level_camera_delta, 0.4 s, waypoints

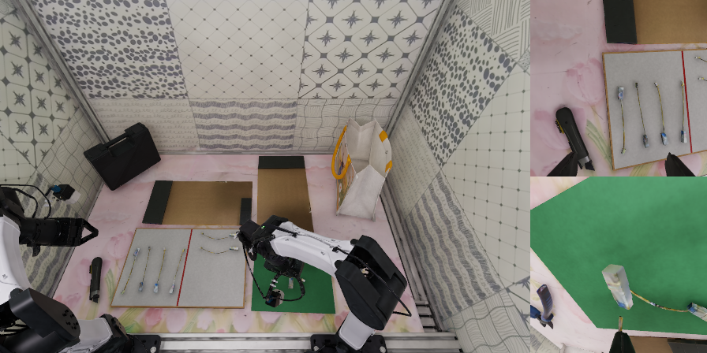R 81 807 308, 35 93 9, -87 28 41, 0. L -479 667 352, 25 87 42, 97 -22 -11, 63. Camera 896, 0 77 63, 100 0 0

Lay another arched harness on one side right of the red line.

R437502506505535536499 L500500500500500500499
